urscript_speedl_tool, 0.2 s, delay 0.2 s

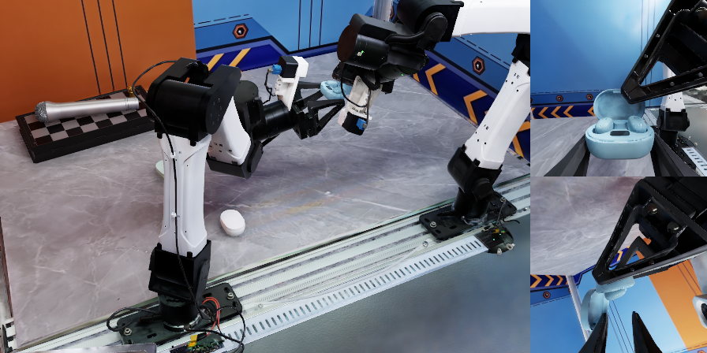R 147 506 954, -39 56 73, -89 -42 -16, 24. L 126 558 966, 91 -21 35, 37 2 -93, 57. Camera 790, 0 61 79, 100 0 0

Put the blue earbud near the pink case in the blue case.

speedl(in_tool([-0.006, 0.001, -0.023, 0.00, -0.02, -0.04]), a=5) # right
rq_move(191) # right
speedl(in_tool([0.006, -0.002, 0.001, -0.05, 0.01, 0.03]), a=5) # left
rq_move(126) # left
